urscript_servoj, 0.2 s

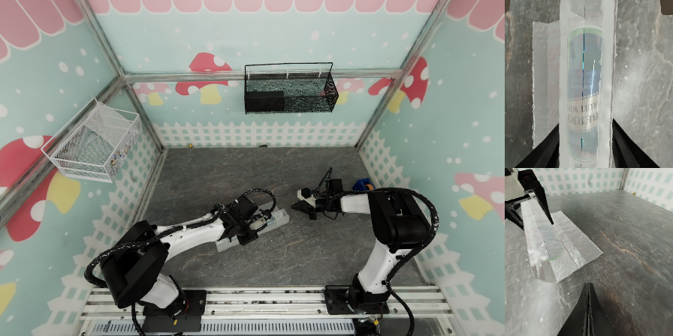R joints 2 110 48 -2 -62 -60, 339 -141 40, 16 89 -42, 98 -19 -2, 0. L joints -46 91 49 -23 3 22, 236 51 39, 24 -33 -91, -91 -40 -10, 57. Camera -58 45 796, 63 0 -77, -1 -100 0
servoj([0.0344, 1.9234, 0.8425, -0.0273, -1.0868, -1.0405]) # right
rq_move(255) # right
servoj([-0.8049, 1.5940, 0.8559, -0.4100, 0.0580, 0.3800]) # left
rq_move(99) # left

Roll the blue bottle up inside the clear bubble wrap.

servoj([-0.6886, 1.6807, 0.9765, -0.5960, 0.3436, 0.4366]) # left
rq_move(139) # left
